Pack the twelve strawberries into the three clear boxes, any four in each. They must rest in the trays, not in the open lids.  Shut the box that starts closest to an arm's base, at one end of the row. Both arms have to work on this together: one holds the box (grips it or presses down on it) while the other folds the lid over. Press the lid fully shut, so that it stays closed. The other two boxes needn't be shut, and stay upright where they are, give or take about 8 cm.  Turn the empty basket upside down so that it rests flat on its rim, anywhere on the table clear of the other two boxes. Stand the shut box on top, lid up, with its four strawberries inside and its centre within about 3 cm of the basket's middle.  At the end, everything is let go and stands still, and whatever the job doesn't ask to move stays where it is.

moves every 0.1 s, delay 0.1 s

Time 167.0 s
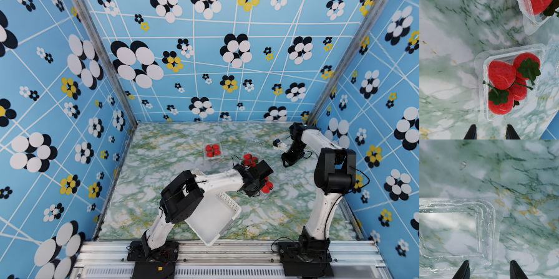C551 R597711378500600497581502559035 L551704344541587528570451551027

R500488501503500500500 L498510501
R500491501 L498509501
R500495500 L498507501
L499503501
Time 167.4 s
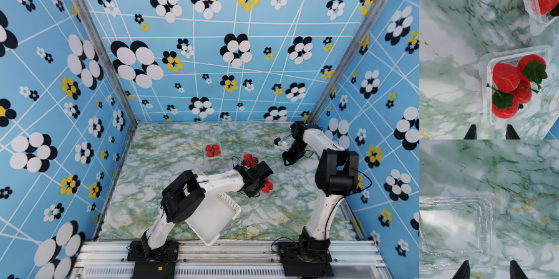C551 R597708378501600500581500559035 L550706344540588528571452552027

hold
hold
hold
hold
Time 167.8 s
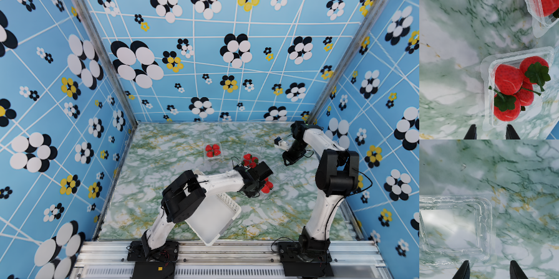C551 R597707378501600500581500559035 L550707345539588528571452552027

R500504500 L504507503
R502508500 L509514505501501500500
R502511499500501500500 L512518507
R503514499 L513515508
R502512500 L513503508501502498500
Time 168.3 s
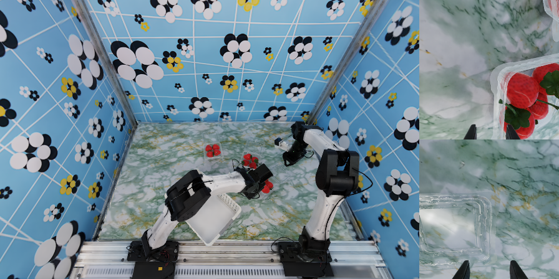C551 R598708378501600500581500559035 L551713345537589527572454553027

R502511503 L514497508502502496500
R501511504501501500500 L513496508502502496500
R501512503 L511499507502502497500
R501514502 L510501506
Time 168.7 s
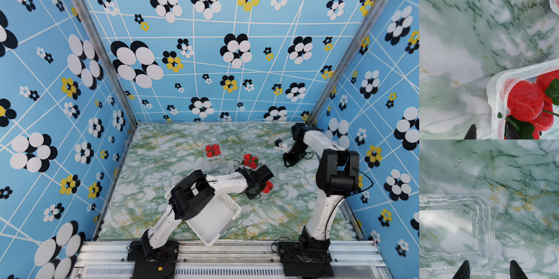C551 R599710377501600500581500558035 L553716346537589528571454552027

R501516501 L510501507
R500515501 L510498506501501498500
R500516501 L509497507501501497500
R500518501 L509497507501501498500
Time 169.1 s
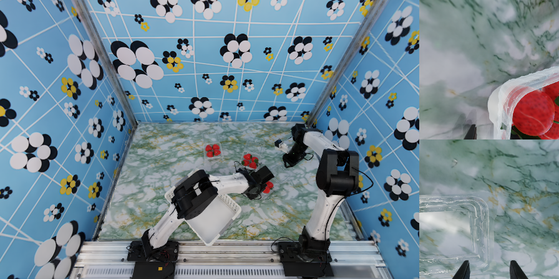C551 R599712378501600501581499558035 L554719347537589527572454552027

R500518500 L508496506
R499516500 L507495505
R499514501 L505494504
R500513500 L505493504
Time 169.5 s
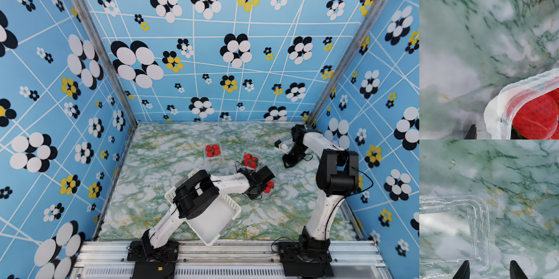C551 R599713378501600502581498558035 L555720347537589528572454552027

R499513499 L505493504
R499513499 L504493504501501498495
R499512499 L503494504501501498495
R499508499 L502497502501501499492
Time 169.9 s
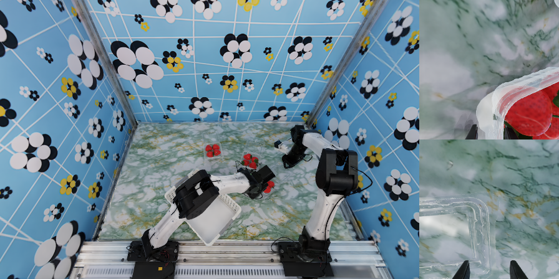C551 R599715378501600501581499558035 L556720348538588528571453552024

R499503500 L501497502500501499492
L501497501500501499492
L501498500500501499493
L501499499500500499494
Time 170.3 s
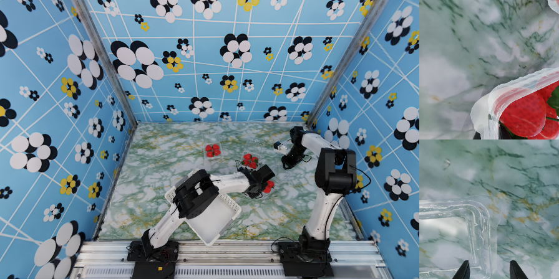C551 R599716378501600500581500558035 L556719348539588528571452551015

L501499499500500499495
L501499499500500500495
L500500498499500500495
L500500499499500500495
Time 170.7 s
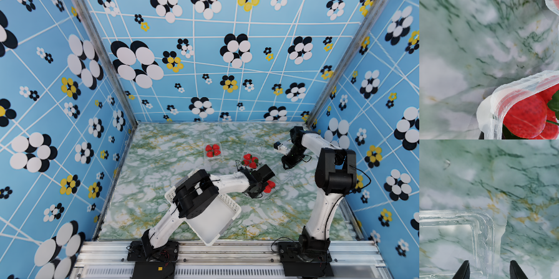C551 R599716378501600500581500558035 L556719349539587528571452551007

L500500499500500500495
L499500499500500500506
hold
hold
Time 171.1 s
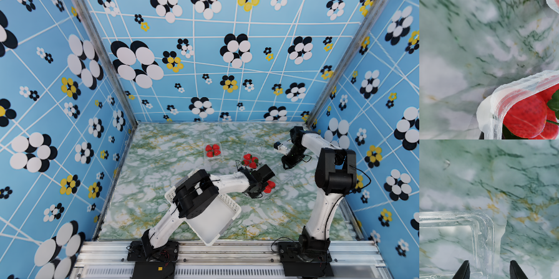C551 R599716378501600500581500558035 L557719349540588528571452551006

hold
R500506500
R500512500
R500515500
R500517500
R501512502
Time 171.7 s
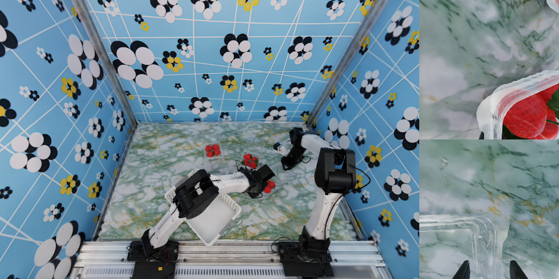C551 R599719377501600500582500558035 L557719349540587528571451551007

R501507502
R500504502
R500503501
R500503500500500500495
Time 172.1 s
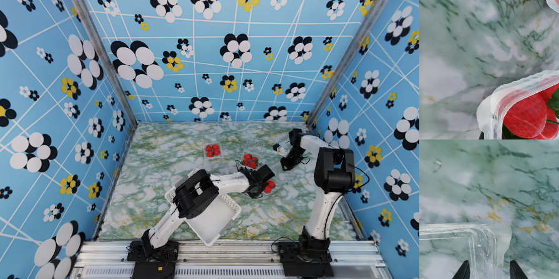C551 R599720378501600500582500558035 L557719349540587528571451551007

R500503500500500500495
R500503500500500500494
R500502500500500500494
R500501499499500500494
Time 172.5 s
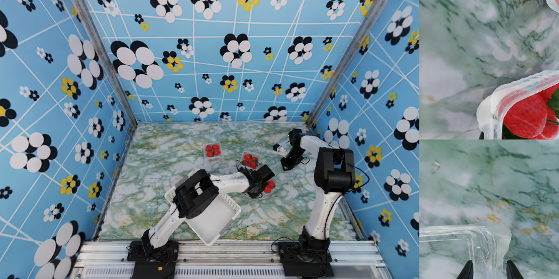C551 R599721378501600500582499558028 L557719349540587528571451551007

R500501500500500500494
R500500500500500500494
R500499500500500500494
R500499500500500500494
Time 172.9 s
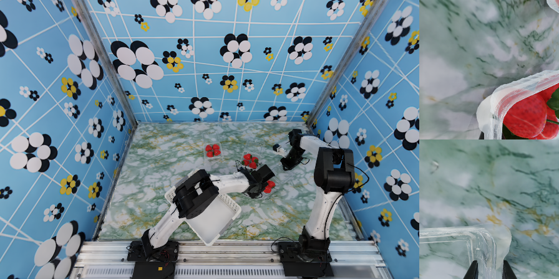C551 R599721378501600500582500558020 L557719349540587528571451551007

R500499500500500500494
R500499500500500500494
R500499500500500500495
R501499500500500500495
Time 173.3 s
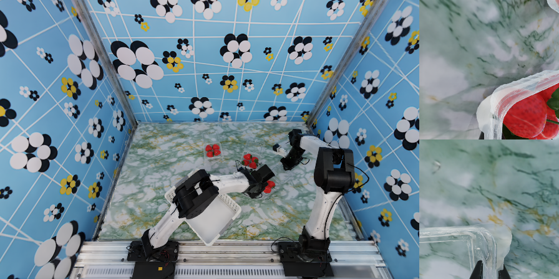C551 R599721378500600500582500558012 L556719348540587528571451551007

R501499500500500500495
R500499500500500500495
R501499501500500500507
R501489501
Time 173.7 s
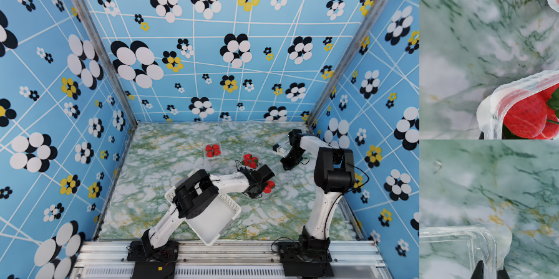C551 R599721378500600500582500558011 L556719348540588528571452551007

R502479501
R501470500
R499463499
R496457497
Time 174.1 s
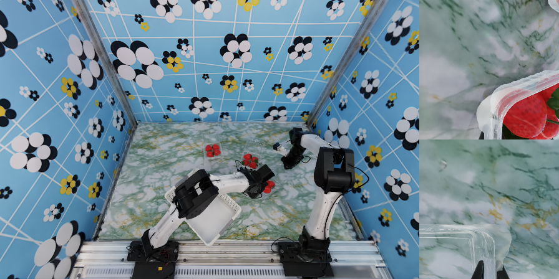C551 R599718378500600498582501558010 L556719348539588528571452551007

R493451495
R495460495
R497471496502500499507
R499482498
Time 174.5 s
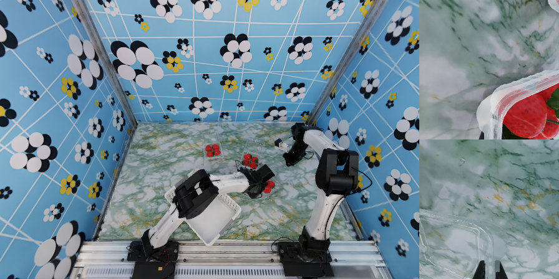C551 R598709377499600498582502557008 L556719348539588528571452551007

R499486500
R499486500
R499486500
R500486500
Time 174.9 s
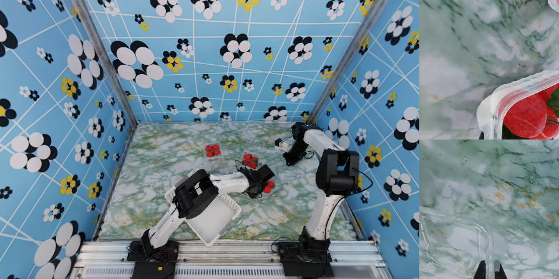C551 R598708376499600498582502558008 L556719348539588528571452551007

R500489500
R501494502
R502498503
R502500503
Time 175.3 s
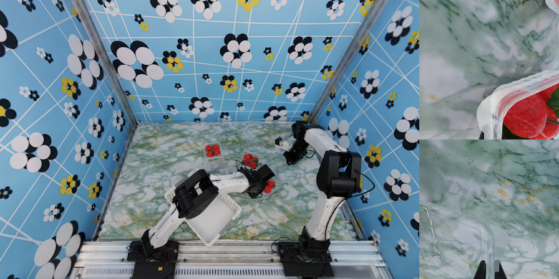C551 R597705376499600498582501558007 L556719348540587528571451550007

R502500503
R502501503
R501501503
R501501503
R501501503
R501501503
R501501502
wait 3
R500501501501500500525
R500501501501500500525
R499501499500500501514
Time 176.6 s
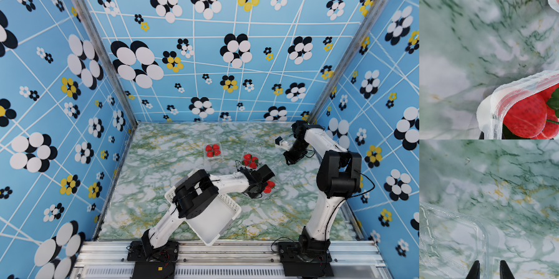C551 R598705377501600500582499558024 L556719348539588528571452551007

R498501496
R497501495
R497501495
R494505493498500501505
R492509491498500501505
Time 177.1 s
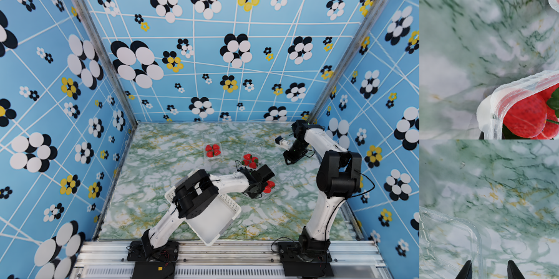C551 R598705378501600501582498558032 L556719348539588528571452551007

R490513490498500501507
R489513492499500501505
R484499492
R481486491
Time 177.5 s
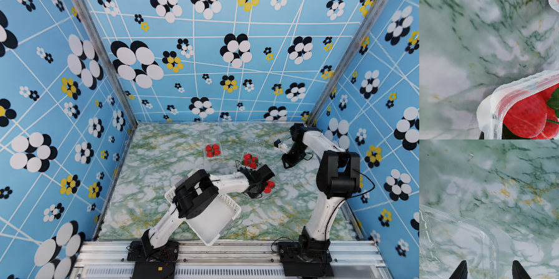C551 R596709374501600498582500557040 L556719348539588528571452551007

R478476488502500503500
R477473484500500506500
R476476479498500510500
R474480477496500513500
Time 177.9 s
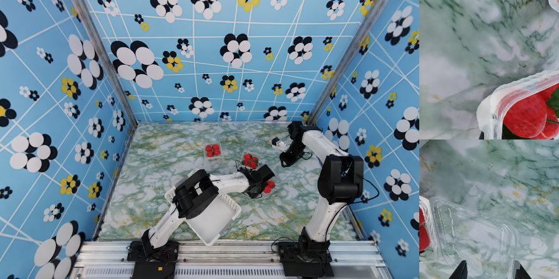C551 R591702373500600502582499558040 L556719348539588528571452551007

R471482475495499517500
R469483474495498520500
R466486472495497522500
R464490470494497524500
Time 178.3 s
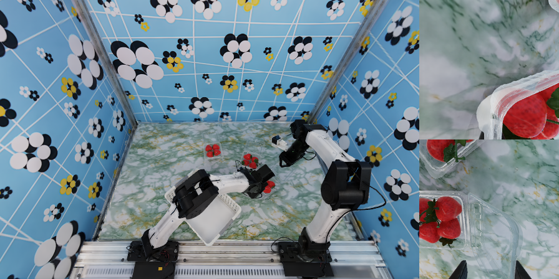C551 R584694368486599503581510558040 L556719348539588528571452551007

R464497470493496525496
R466503471492495524500
R469508473492494521500
R475510478492495516500
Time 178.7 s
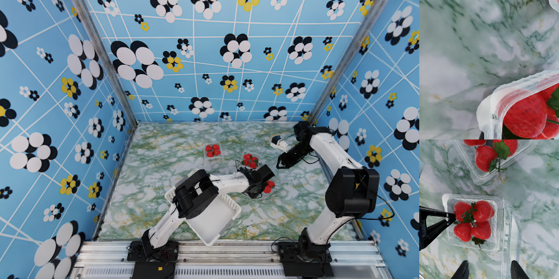C551 R577689363468595504577524559037 L556719348539588528571452551007

R480514481492495513495
R483518483492496511495
R486519485493496509494
R489520487494496507500
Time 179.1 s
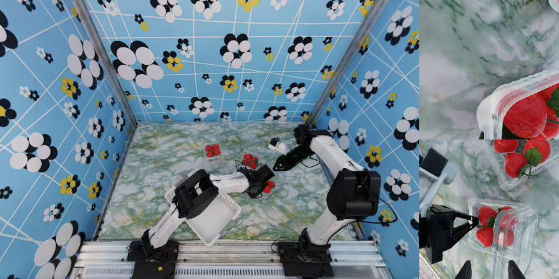C551 R571689359454589500571537560031 L556719348539588528571452551007

R492521490496496505500
R494521491497496503500
R497520493498496502500
R501519496499496499500
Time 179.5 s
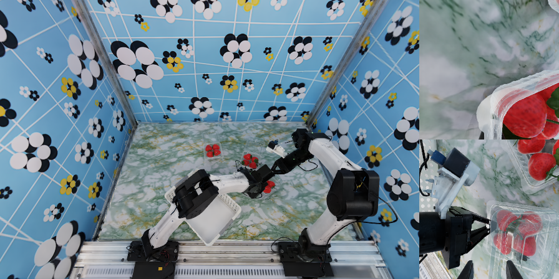C551 R566690355445583496566546560029 L556719348539588528571452551007

R504517499500497497500
R505516500500497496500
R506515501500497496500
R506515501500497496500
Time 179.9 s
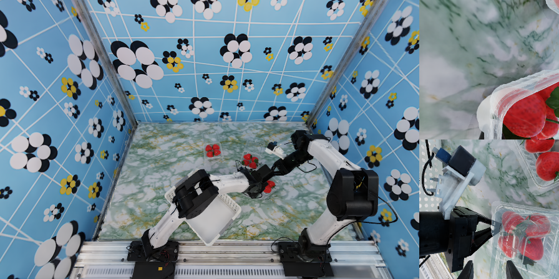C551 R565691354443582495564548560029 L556719348540587528571451551007

R506515501500497496500
R506515501500498496500
R506514501499499496500
R506512502499500496500 L499501499
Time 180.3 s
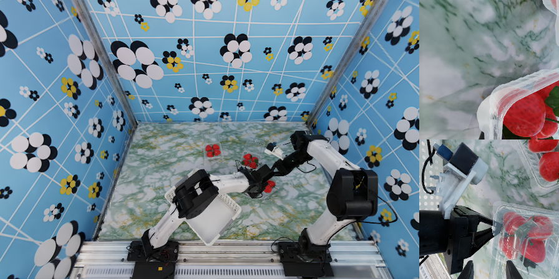C551 R565691354443582494563548562028 L557718349540587529571450550007

R507511503499500496500 L498502499
R507511503499500496500 L497502498
R507510503499500496500 L497502498
R507509503500500496500 L497503498
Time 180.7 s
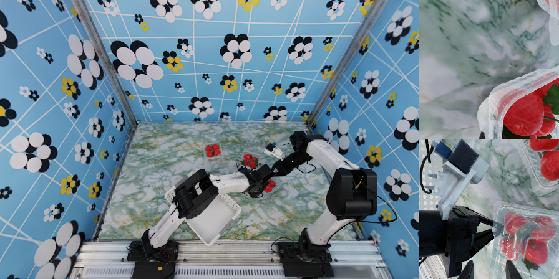C551 R564692354443582493562548562028 L557718349541586529570450550007

R507509503500500496500 L496504498
R507508503500500496500 L497503498
R507508503500500496500 L497503498
R507508503500501496500 L497503498
R507508503500501496500 L497503498
R507508503500501496500 L497504498
R507508503500501496500 L497504498
R507508503500501496500 L497503498
R507508503500501495500 L497503498
R503501501500501495500 L497503498
R500494498500501495500 L497503498
R503490501500501496500 L497503498
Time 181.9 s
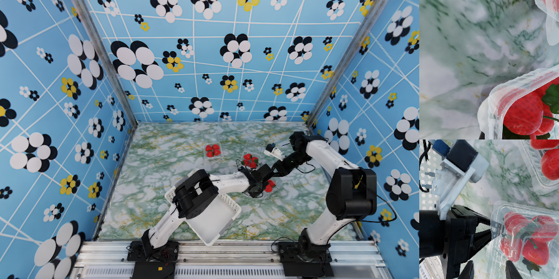C551 R565693354446584494563545563028 L557718349541586529570450550007

R502482501 L499502499
R498480500498502504500
R495481499498501505500
R493485495497501506500
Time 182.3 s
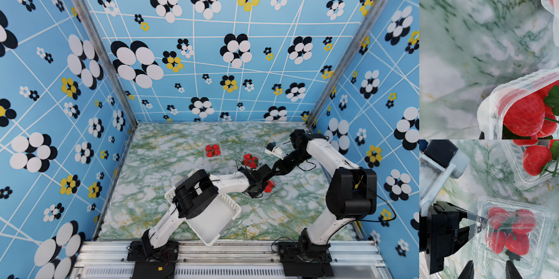C551 R568693356452588495566540564028 L557718349540587528571451551007

R493485495497501506500
R492485496498501507500
R492485496498501507500
R492487497498501507500
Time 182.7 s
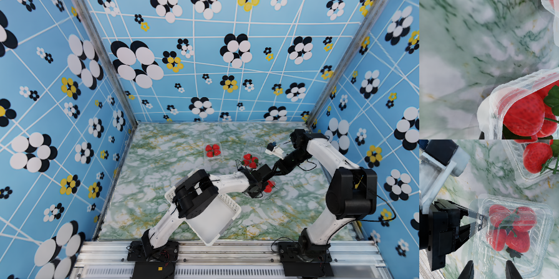C551 R568693355452588494566541563028 L557718349540587528571451551007

R492489497499501506500
R494493498499501504500
R496496499
R498497500
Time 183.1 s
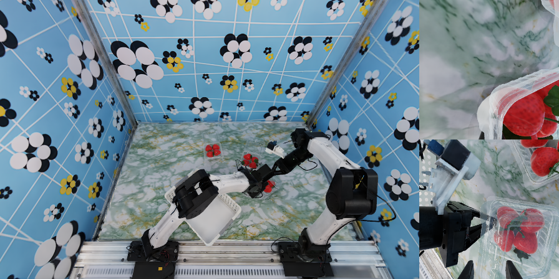C551 R567690354448585493565545562028 L557718349540587528571451551007

R499498501
hold
hold
hold
R502503502 L500501500500500500514
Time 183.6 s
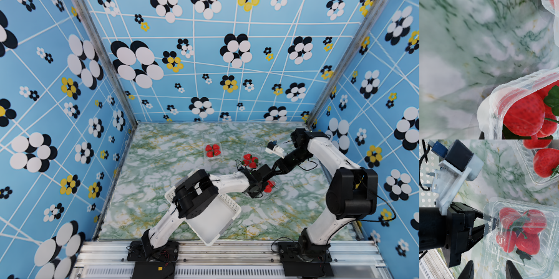C551 R566690354447585493564546562028 L557718349540587528571451551007

R503506503 L500501500500500500513
R504510503 L496486497500500499509
R505513504 L494467494502500497500
R505513502 L495462495503500496500
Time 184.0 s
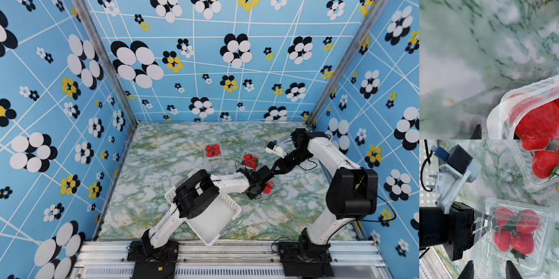C551 R567690355447585494565545562028 L554721347536590526573456552019

R505515501 L492449494503500495500
R504517500 L493440496504499493500
R505519500 L492436494504499493500
R499522495 L490435492504500493500
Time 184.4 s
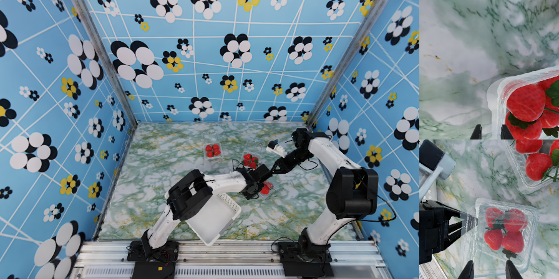C551 R567691356447585496565544562028 L549714344534591525574458552019

R494524492 L488437491504500494500
R489525489 L485441489503500495500
R489525492500500496495 L478446491503505497500
R489526495502501492495 L472451492503509499500
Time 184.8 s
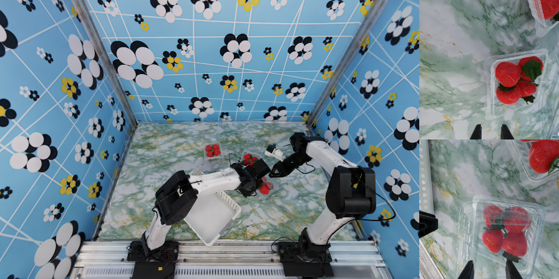C551 R566697354447585493565546560027 L544700341535590525574457552019

R494519499503501492494 L478462496504509499500
R499520502504503486494 L473471502504513501506
R503523504504504482494 L466478507504517502506
R504520502503503484494 L472481507504515501500
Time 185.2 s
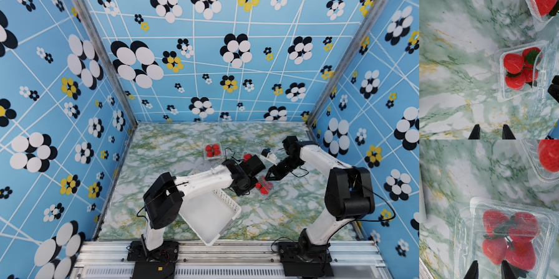C551 R563701353451587494567542561020 L537693339535591522579459545021

R504520501502504482494 L471477507505518501500
R505520501503505480494 L471476506505521501500
R504518499502504483495 L477478504505518500500
R505516499502503487495 L471478507505519501507
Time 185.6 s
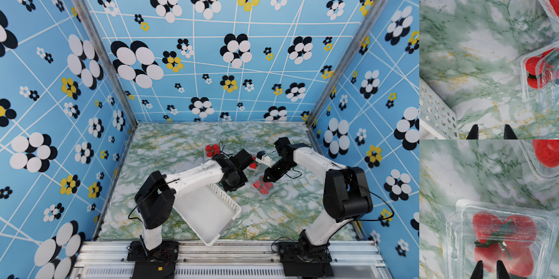C551 R561707352466594496574530560011 L524693341530594515589467531024

R508514502502503490495 L468479506505522501507
R507513501502502492495 L474480505505518500500
R505513499501501494500 L470480506506519501500
R504515498500500495500 L468480505506522502500
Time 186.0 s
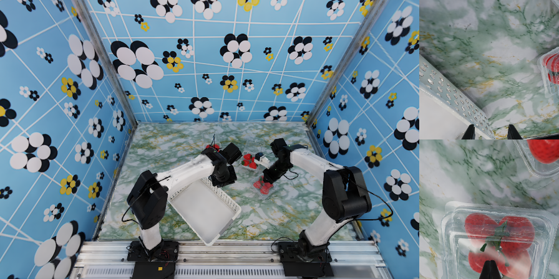C551 R562709353472596498578524558000 L515692343527596510594472518030

R504514498500500496500 L474481505506518501500
R504513497500500496500 L469481507506519502508
R504512497500500496500 L467482506506522502508
R504511497499500496500 L473483505505519501500
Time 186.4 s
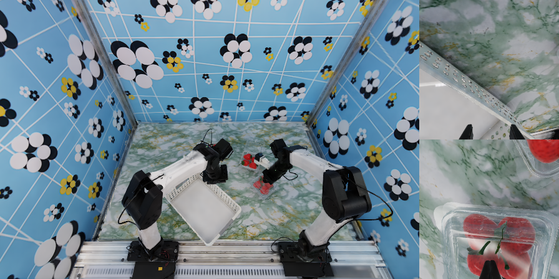C551 R562709353473596498578523558000 L505691344523597505597477502034

R505510497499500496500 L469484506506520502500
R504510497499500496500 L467486505506523503500
R504510497499500496500 L474486505506518501500
R504497497499500496500 L469488506506519502500
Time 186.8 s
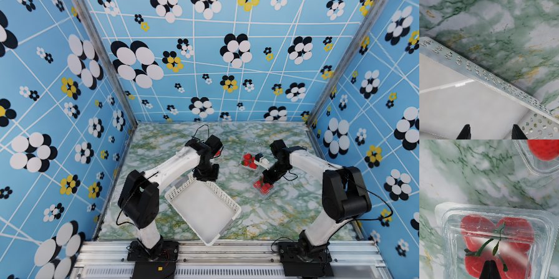C551 R562710353474596499578522558000 L495691345518598501597482483037

R504484498500500496500 L466492506506522503500
R503484499500500497500 L472491507506518502500
R508473498500500492516 L469492508507520503500
R511462499502501488516 L467493508508523504500
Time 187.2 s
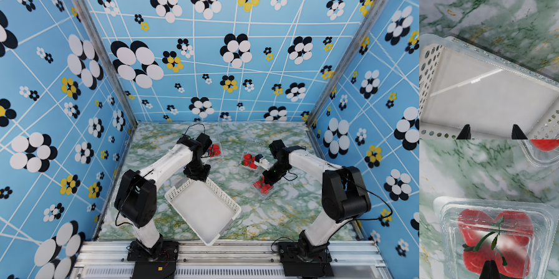C551 R563710352479598497579519558002 L484692346513599496593486466037

R510464499503501490512 L471493508508518503500
R513463497503501488517 L470493509508518504500
R516466493501502487517 L472492510508518504500
R516467494501501486509 L471493510508518504500
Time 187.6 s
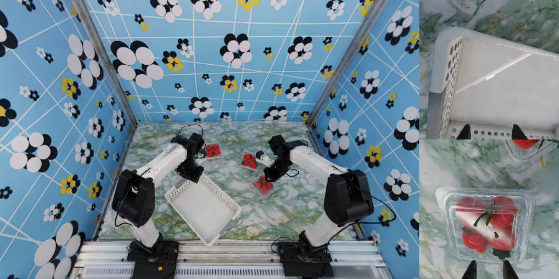C551 R565703352488599499581510558023 L476694347509599494587490452037

R512473495501501490500 L478491508507513503500
R509480496501501494500 L482491507507512502500
R506486497501501497500 L485490508508511502500
R503488498 L484491508507510501500
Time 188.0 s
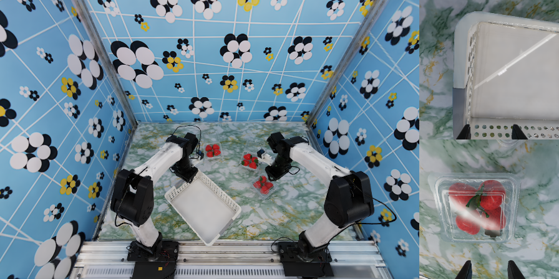C551 R569697351500600498582502558032 L468696348503600494579494439037

R501488500 L486490508508508501500
R500488501 L487489508508507501500
R499489501 L489489508508506501500
R499492501 L489489509508506501500
